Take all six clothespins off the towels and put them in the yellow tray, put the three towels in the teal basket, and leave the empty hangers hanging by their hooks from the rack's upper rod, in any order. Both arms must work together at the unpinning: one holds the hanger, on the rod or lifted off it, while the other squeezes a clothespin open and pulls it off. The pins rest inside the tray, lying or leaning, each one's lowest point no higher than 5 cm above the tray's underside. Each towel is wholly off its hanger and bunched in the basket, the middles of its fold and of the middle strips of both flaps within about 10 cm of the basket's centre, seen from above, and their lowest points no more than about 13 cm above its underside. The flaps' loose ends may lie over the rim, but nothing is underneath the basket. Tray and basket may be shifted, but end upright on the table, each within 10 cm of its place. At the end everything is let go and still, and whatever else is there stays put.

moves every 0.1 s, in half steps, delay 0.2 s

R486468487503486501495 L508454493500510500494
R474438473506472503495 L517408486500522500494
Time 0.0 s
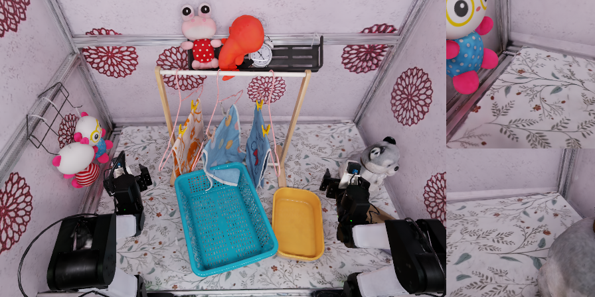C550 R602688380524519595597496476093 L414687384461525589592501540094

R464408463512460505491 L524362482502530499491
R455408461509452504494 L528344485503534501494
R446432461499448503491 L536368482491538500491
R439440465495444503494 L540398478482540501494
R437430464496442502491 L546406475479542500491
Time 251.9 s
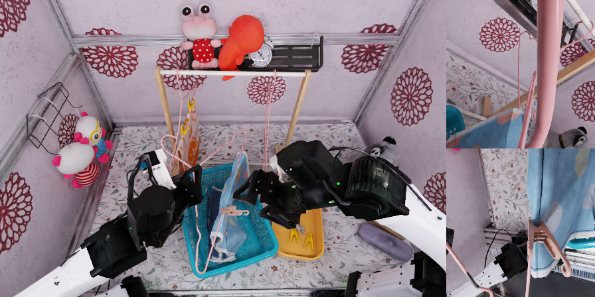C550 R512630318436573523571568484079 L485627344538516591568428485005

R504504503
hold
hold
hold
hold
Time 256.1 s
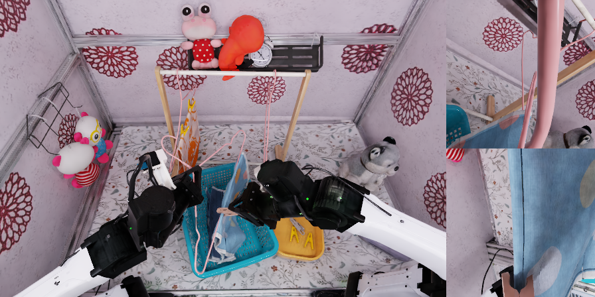C550 R504646323432568528567573483015 L485628344537517591569429485005

R498502496 L501494502
R498502496 L502496499
R498502496 L500494500
R498502496 L500494500
R495498496494500485490 L501496502
R494494497492504468490 L502496499
R492490498489506456490 L500496500
R494492497489508451490
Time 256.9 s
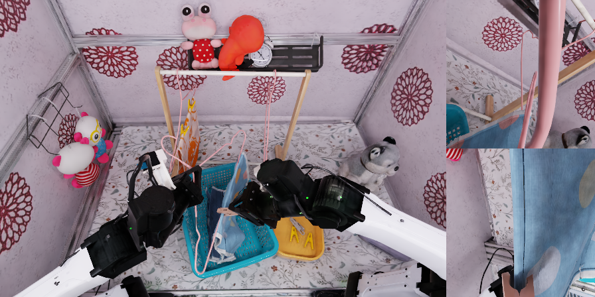C550 R504646323435571527569570484015 L485628343538517591568428485005

R506498503491510466490 L504500503
R516500509495508482490 L504502503
R525488504496508493490 L504502503
R529476502497508495490 L504504503
R534464499498508496490 L503504501
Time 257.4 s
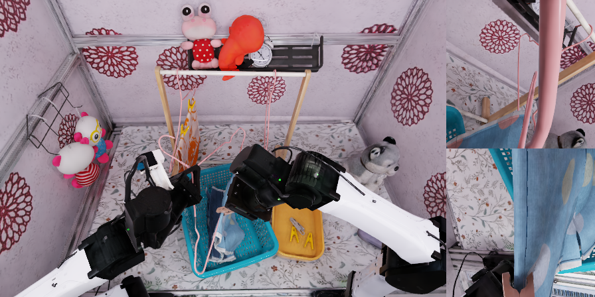C550 R503644323452584524583553481015 L484627343538516591566427485005

R533460498496508497490 L498510501500498512496
R526472497495508498490 L495518503497498515496
R521480500496508500490 L492524502496496518496
R517488502496508500490 L490532503495496519496
R517490502496508500490 L490532503495496519496
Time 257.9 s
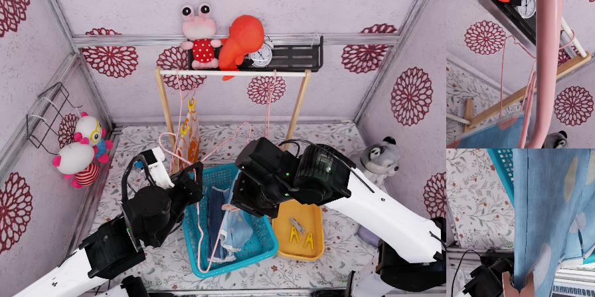C550 R506639323454585524584551482014 L486623343541511591561423482005

R517490502496508500490 L490532503495496519496
R517490502496508500490 L490532503495496519496
R517490502496508502490 L490530503495496516496
R515490503498508501490 L490528503494494515496
R514490504500508500490 L490528503494494515496
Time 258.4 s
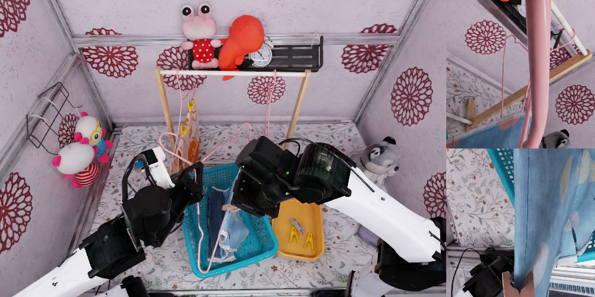C550 R506639322454586523584551481014 L487623343541511591562424481005

R513490507501508502490 L490526503495494512496
R509492509503508501490 L489524504495494512496
R503496514505508502490 L500506500
R496496518506508503490 L511478491502508483496
R495496519508508502490 L516468491505510477496
